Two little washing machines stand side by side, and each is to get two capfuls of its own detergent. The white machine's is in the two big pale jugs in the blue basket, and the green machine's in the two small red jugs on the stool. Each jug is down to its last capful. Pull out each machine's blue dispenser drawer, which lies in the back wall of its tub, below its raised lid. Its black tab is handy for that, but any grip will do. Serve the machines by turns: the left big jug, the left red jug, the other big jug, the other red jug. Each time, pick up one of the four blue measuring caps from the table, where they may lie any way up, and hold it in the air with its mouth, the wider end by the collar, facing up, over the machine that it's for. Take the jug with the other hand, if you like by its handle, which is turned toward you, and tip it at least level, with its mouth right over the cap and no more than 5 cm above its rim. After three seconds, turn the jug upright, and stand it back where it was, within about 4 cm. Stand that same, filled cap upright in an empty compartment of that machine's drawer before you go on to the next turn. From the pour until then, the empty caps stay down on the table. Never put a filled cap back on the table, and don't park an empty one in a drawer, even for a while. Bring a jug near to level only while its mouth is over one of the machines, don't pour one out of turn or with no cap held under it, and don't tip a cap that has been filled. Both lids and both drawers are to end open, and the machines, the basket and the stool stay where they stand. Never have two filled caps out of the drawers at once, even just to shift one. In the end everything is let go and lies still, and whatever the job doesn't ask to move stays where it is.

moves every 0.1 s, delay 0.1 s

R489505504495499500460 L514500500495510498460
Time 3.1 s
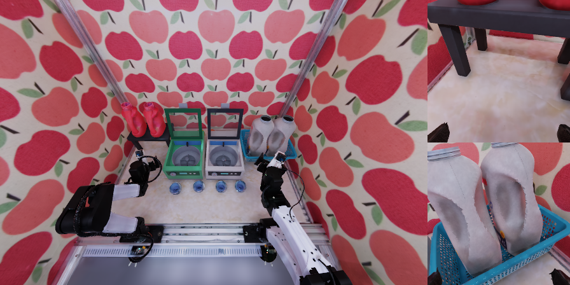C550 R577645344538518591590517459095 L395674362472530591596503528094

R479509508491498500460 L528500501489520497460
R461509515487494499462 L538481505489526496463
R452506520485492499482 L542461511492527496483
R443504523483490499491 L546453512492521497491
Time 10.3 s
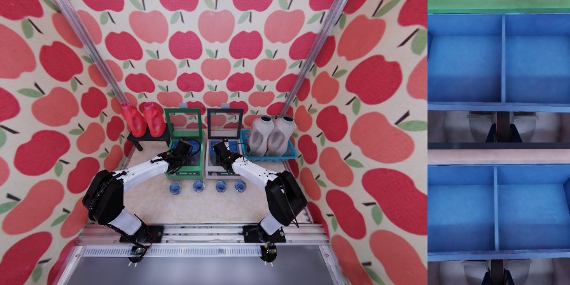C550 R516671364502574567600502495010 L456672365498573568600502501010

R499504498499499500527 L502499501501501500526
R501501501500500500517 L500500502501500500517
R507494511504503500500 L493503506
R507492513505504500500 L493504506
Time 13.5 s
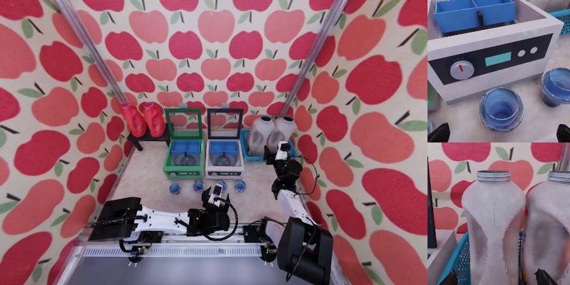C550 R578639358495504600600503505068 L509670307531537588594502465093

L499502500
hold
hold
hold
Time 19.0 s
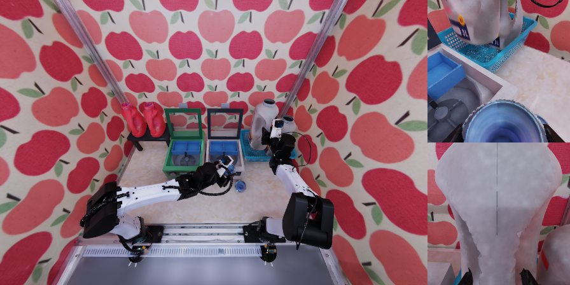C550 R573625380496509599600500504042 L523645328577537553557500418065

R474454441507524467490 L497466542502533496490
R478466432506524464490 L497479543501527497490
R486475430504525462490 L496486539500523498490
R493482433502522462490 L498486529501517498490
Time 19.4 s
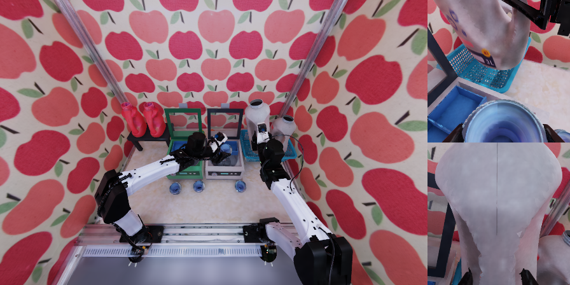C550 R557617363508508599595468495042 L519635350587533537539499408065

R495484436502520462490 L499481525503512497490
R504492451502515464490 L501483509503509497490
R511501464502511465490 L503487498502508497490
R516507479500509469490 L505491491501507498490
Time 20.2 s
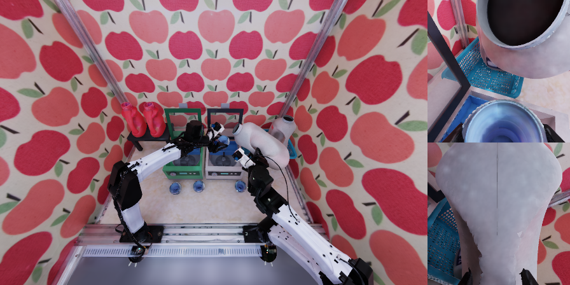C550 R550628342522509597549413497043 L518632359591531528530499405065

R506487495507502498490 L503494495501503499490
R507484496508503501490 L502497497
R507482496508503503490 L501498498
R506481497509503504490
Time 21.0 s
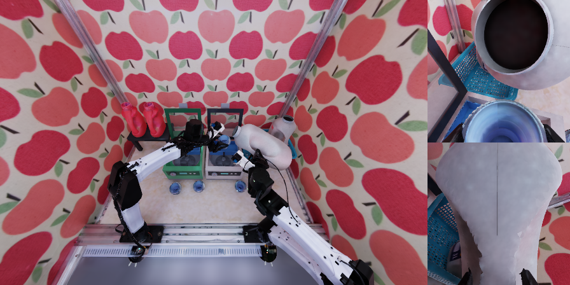C550 R551627340523507597545411496043 L518631358592530526527500404065

R501491500504500503490
R499495501
R499498501
hold
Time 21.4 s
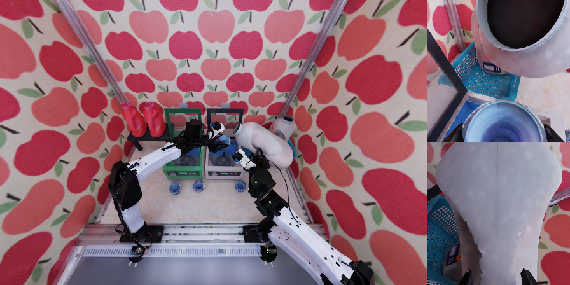C550 R551624340523504597548412492043 L518631358592530526527500404065

hold
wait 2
R499498499496500488490
R501496497492502476490
R500489494490503467490
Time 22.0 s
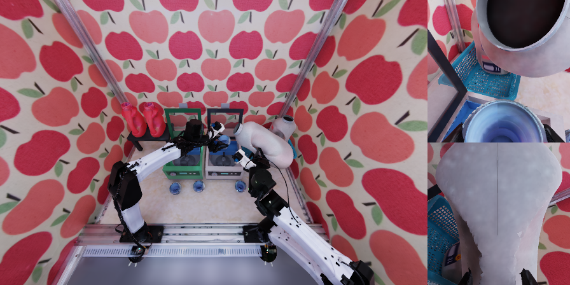C550 R551624340524504597544411492043 L518631358592530526527500404065

R499482491490503463490
R493476490491503464490
R490475489492503465490
R488477492492502469490
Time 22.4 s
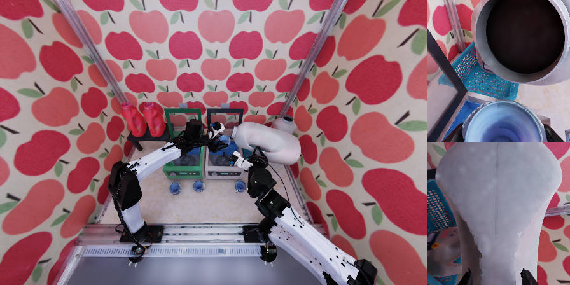C550 R549619338524502597516401498043 L518631358592530526527500404065

R487482497492502471490
R489487500493502477490
R489491502494501483490
R494496501495501488490
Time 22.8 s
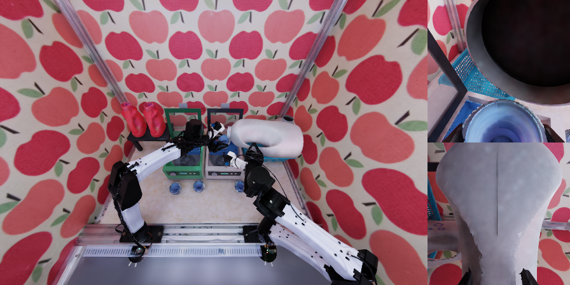C550 R543612337524500597494400501042 L518631358592530526528500404065

R498498500496501492490
R501500499496501494490
R500501499497501495490
R500501499497501496490
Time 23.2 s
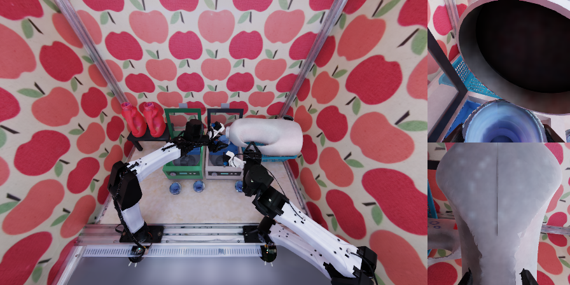C550 R543611337524500597489401503042 L518631359592530526528500404065

R500501499497501496490
R500501500497500497490
R500501500498500497490
R500502501
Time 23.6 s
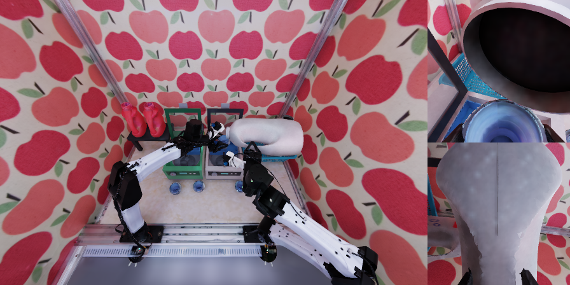C550 R543610337524501597487401504042 L518631359592530526528500404065

R499503501
hold
hold
hold
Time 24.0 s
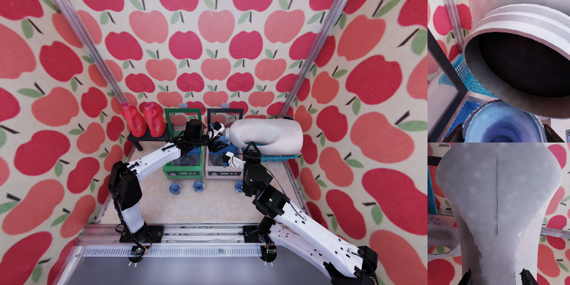C550 R542611337525502597485401505042 L518631359592530526528500404065

hold
R501506499
R502512498
R502512498
R502510498
R501505499
R501505499
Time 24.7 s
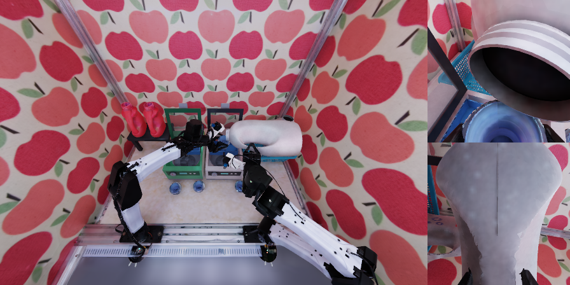C550 R543613337524502597485401506042 L518631358592530526528500404065

R501505499
R501505499
R501504499
R500504500
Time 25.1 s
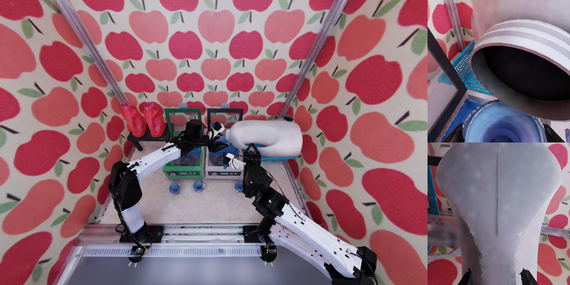C550 R543613337524501597486401505042 L518631358592530526528500404065

R500503500
R499503500
R500502500
R499503500
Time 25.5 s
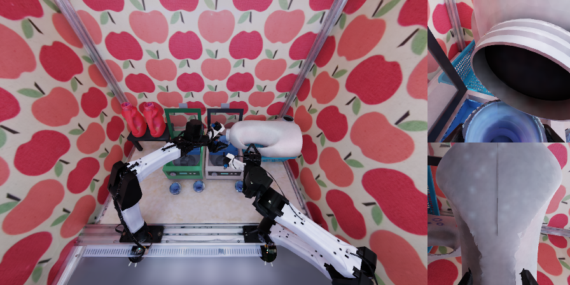C550 R543613336524501597486401504042 L518631358592530526528500404065

R499502500
R500502500
R500502500
R500502500
R500502500
R500502500
R500502500
hold
hold
hold
hold
hold
hold
hold
R499502501
R499502501
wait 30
R502500500502498512490
R503500501504496523490
R509502504507495535490
R514501507510495543490
R517505508513497548490 L499504499
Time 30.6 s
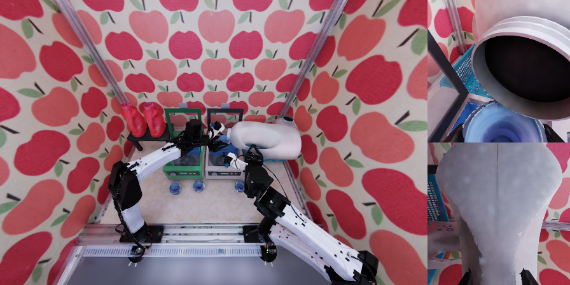C550 R546617338522505597507400504042 L518630359592528527528502404065

R517506508515498552490 L499505498
R512500507516498554490 L499506498497500502490
R507486506519497556490 L499507498497500502490
R500467512522495559490 L499507498497500502490
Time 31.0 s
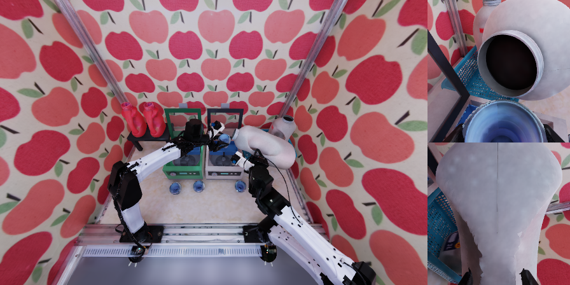C550 R551629340523514596538407504042 L518629359592527527528502404065

R496457518522492560490 L499507498497500502490
R494451529521489560490 L499506498498500502490
R490441537522486560490 L499505499
R492430544524483559490 L499503499
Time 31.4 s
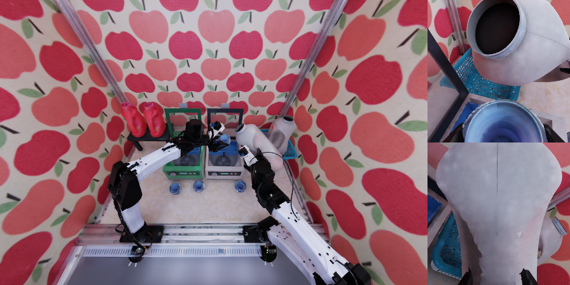C550 R553632347517520597574432501043 L518630359592529527528501404065

R489438548523477559490 L499502500
R498447552520474555490 L500504513499488501490
R506454554518472550490 L501507526499477501490
R519462550516476540490 L504514535499467502490
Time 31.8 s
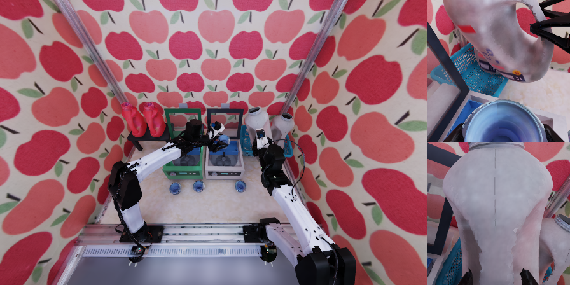C550 R561622364506513599596471498042 L518631360590530530532500405065

R528466545516481531490 L506519538498462502490
R521476528517487519490 L508528540497459503490
R513486515518493510490 L508535543496457504490
R502495503517495504490 L509531542498459503490
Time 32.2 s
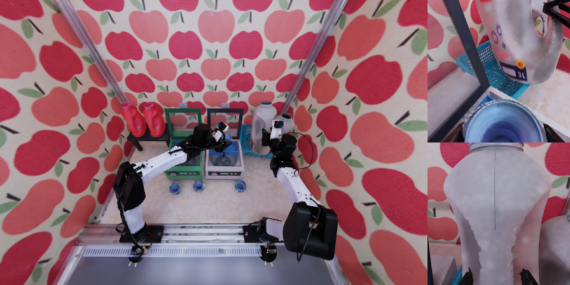C550 R573625378494510599600500506042 L522637367576535554558500419065

R500506499515497502490 L510524539500461501490
R498519499511497502490 L510523531501469500490
R500531499507497502490 L511527525501476499490
R501545500501498503490 L506533517501485499490
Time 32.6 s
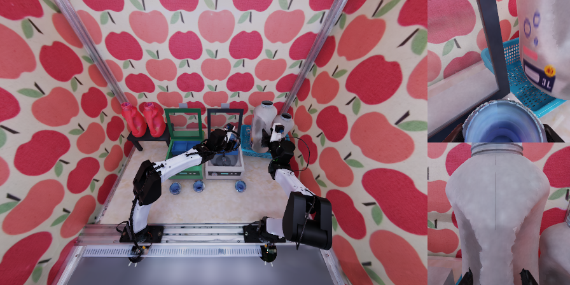C550 R574626378492495600600499508042 L529644376556537574579501439065

R502559500496498503490 L503534512501492499490
R503569502490499504490 L500531509502495498490
R504579503484499505490 L499531506502496499490
R505588504477499506490 L499533505500496500490
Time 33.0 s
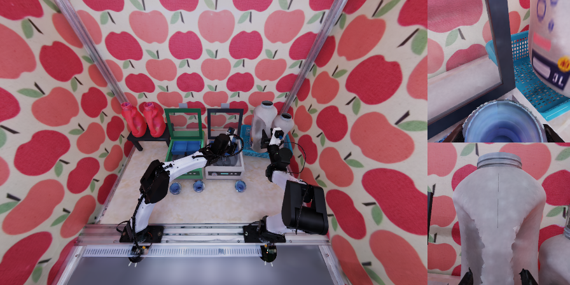C550 R573625377491479597600496509042 L530652378551538577583502444065

R506597506472499507490 L498533505499496501490
R506596506470499507490 L498526505500497501490
R505595506468499507490 L498519505500497500490
R504595506467499506490 L499514505501497500490
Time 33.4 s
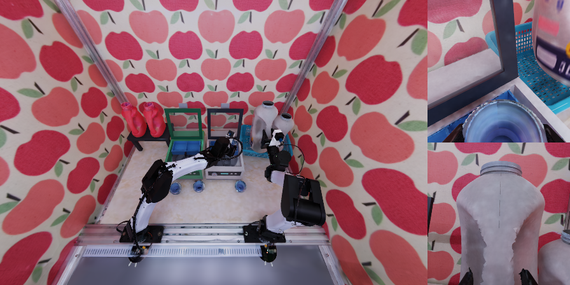C550 R574625377491472595600495508042 L530658378551539577583502445065

R504595506466499506490 L499513505501497500490
R504595506466499506490 L499514504500497500490
R504595506466499506490 L498515504500497501490
R504595506466499506528 L498514504500497501522
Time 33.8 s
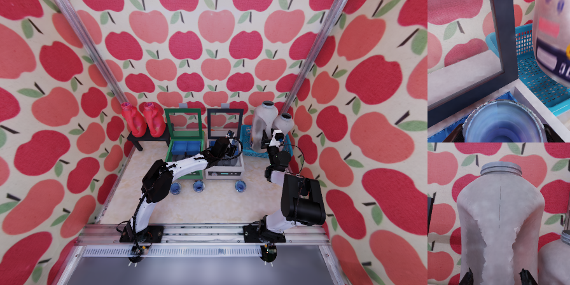C550 R574625377491472595600495508041 L530658378550538578583502445065

R504595506466499506528 L498510503500498501522
R503595506466499507525 L499503502500498500520
R501546503483498505500
R499503501498498503500
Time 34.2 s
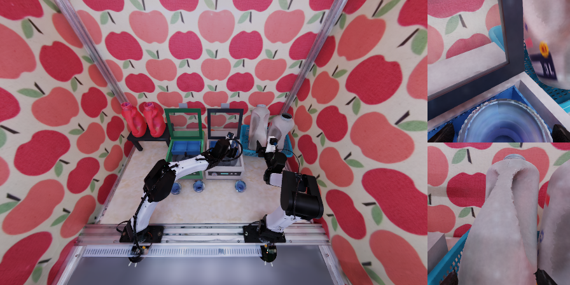C550 R575653379492505600600503508068 L530662379548539579585503447085

R500482501506499501500
R501479501508500500500
R501479501508501500500
R501479501508501500500
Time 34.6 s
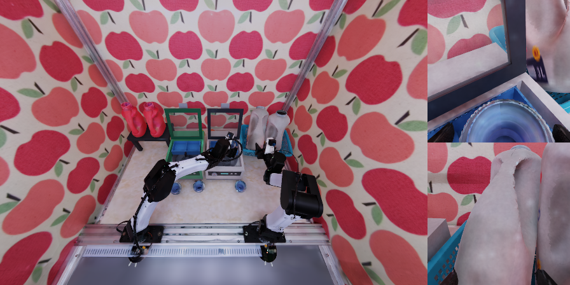C550 R575656378490509599599505510068 L530662379548538579585502447086

R502482501507501499500
R501486501505501499500
R501490500503501499500
R501495500
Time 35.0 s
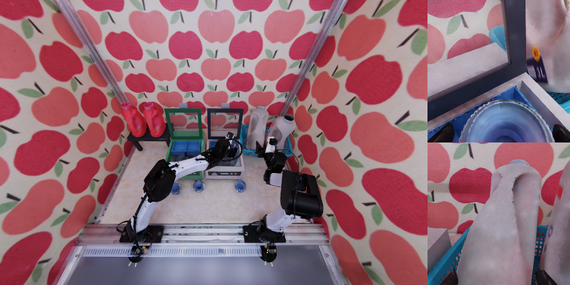C550 R575652379490503599599504510068 L530662379548538579585502447086

hold
R501502500
R501503500
R500503500
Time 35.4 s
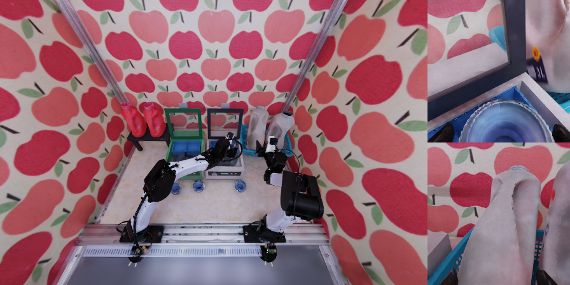C550 R575651379490502599599503510068 L530662379548538579585502447086

R500503500
R500503500
R501503500
R500503500
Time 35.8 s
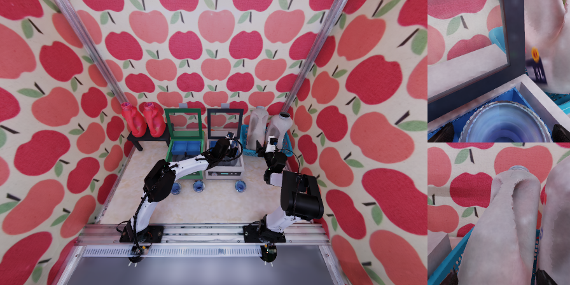C550 R575651379490502599599503510068 L530661379548538579585502447086

R500503500
R500503500
R500503500
R500503500
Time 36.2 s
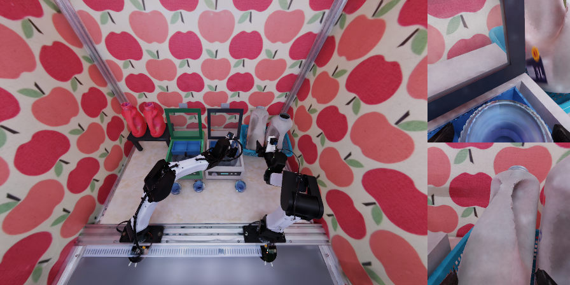C550 R575651379490502600599503510068 L530662379548538579585502447086

R500503500
R500502500
hold
hold
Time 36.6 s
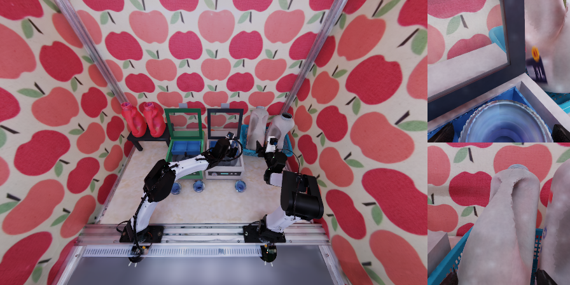C550 R575651379490502600599504510068 L530662379548538579585502447086

hold
hold
hold
hold
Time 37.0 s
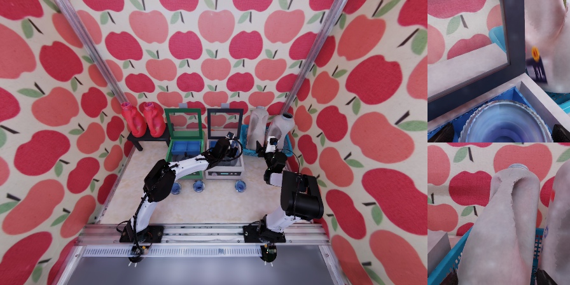C550 R575651379490503599599504510068 L530662379548538579585502447086

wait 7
R501509501492502501500 L495489494499500501500
R503518502483505502500 L491477489498500502500
R503513503478507502500 L479456486501498500500
R503503503478509501500 L469431485505497497500
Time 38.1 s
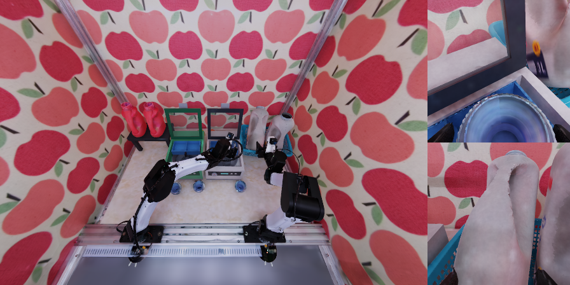C550 R576655379493511599600506506068 L529662378547542578585504447086

R500497504477509500500 L445429490510493494500
R499498503474510500500 L425442496512489494500
R500500504472510500500 L411467501511486496482
R500499503471511500500 L405479508510484498482
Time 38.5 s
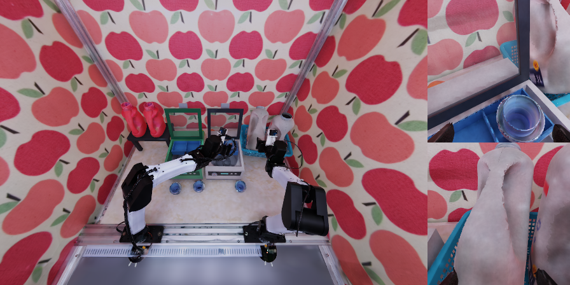C550 R576648382500528596600507498068 L515644372546534582587502451082

R499499504471511500500 L406479507510485498490
R498499505471511500500 L409474503511486498500
R498504508471511501500 L411470501512487498500
R499512509470511501500 L412471500512488498500
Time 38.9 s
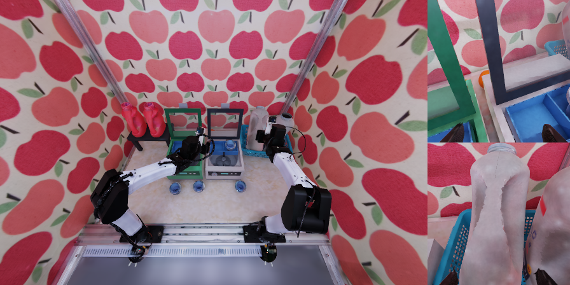C550 R575638387509546588599504488068 L485642374532530590594504465068

R499515509472510501500 L413474500512489498500
R498512509475509501500 L415478498511490498500
R498510510480507501500 L417479497510491499500
R498508513484506501500 L419479497510491499500
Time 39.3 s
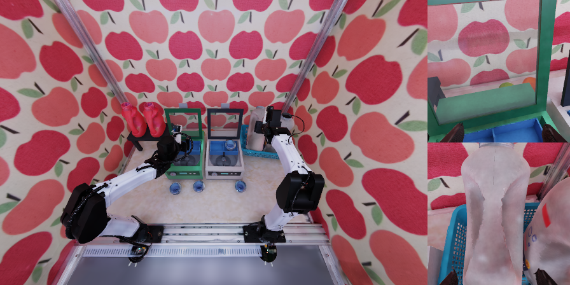C550 R574636394515562577598502480068 L455636376518522596598505481068

R499512518488504500500 L420478496511492499500
R500515524492503500500 L421480496511492499500
R502523525495502500500 L421481495510492499500
R503527526497501500500 L422480495511492500500
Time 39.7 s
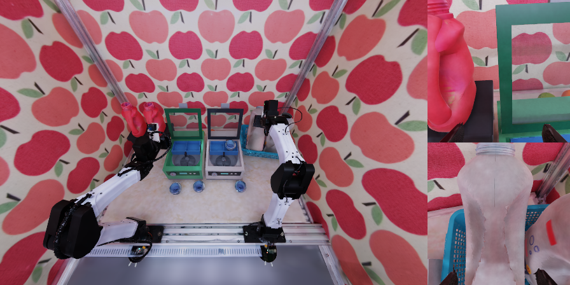C550 R574635402517568571597500476068 L426631377504514599600503496068

R503526522 L425480495510492500500
R503521521 L428481494510492500500
R502514520501501500500 L437484494509493501500
R503510519 L444485496508494501500
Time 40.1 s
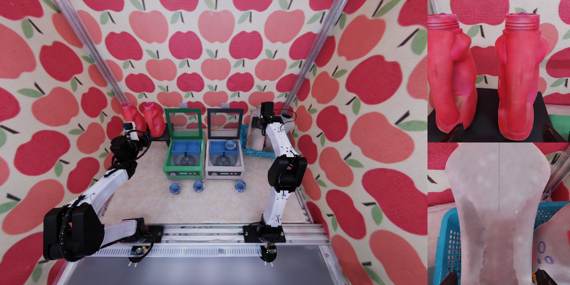C550 R575645407517572568597499476068 L394625376487506599599501513068

R502506515 L455489498506495501500
R502505511 L460491499504495501500
R502503508 L477489499505497501500
R502502508 L489488498505499501500
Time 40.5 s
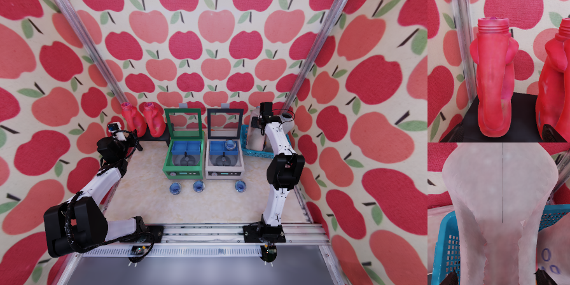C550 R575645409517571568597499476068 L381626376481505598598501519068

R502503508 L498490499504501501500
R502503507 L499491498504501501500
R502503506 L498491498503500501500
R502501504 L497491498503500501500
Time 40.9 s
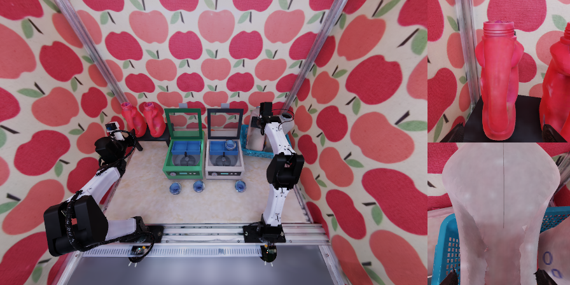C550 R575646410517571569597499476068 L380625376481503598598501519068

R501499502 L497493498
R501498501 L498493498
L500494499
L501496499
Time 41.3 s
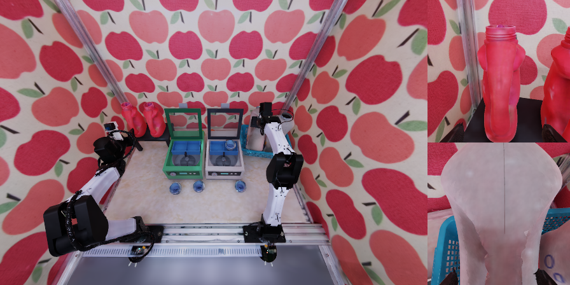C550 R575646411517570569597500476068 L380624376481502598598501519068

L500497499
L500498499
L500498499
L500498499
L500498499
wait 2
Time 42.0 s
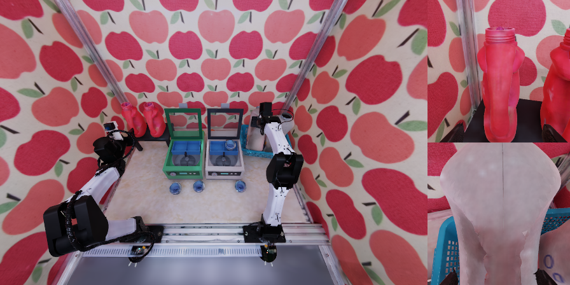C550 R575646411518570569597500476068 L380623376481501598598502519068

hold
hold
hold
R500500499499500500460
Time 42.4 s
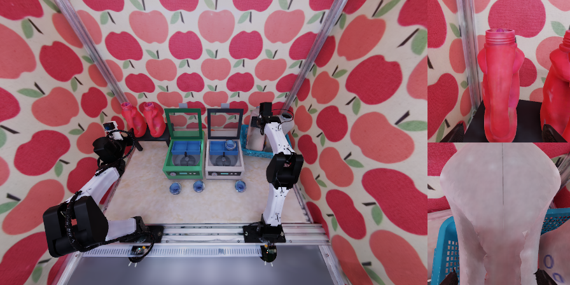C550 R575646411518570569597500476068 L380622376481501598598502519068

R500500499499500500460
R500501499499500500460
R499502499499499500460
R499501499499499500460
